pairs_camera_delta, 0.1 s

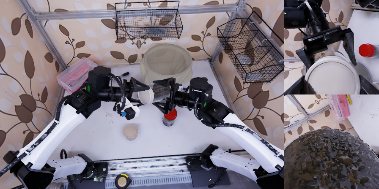R 59 -6 651, -88 -21 43, -1 90 43, 93. L 6 3 610, 94 4 33, -25 75 61, 78. Camera 871, -2 -56 -83

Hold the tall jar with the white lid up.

R: position x=-6 y=-2 z=+11 rotation rx=-0.7 ry=+0.3 rz=+1.1 | L: grip=-41
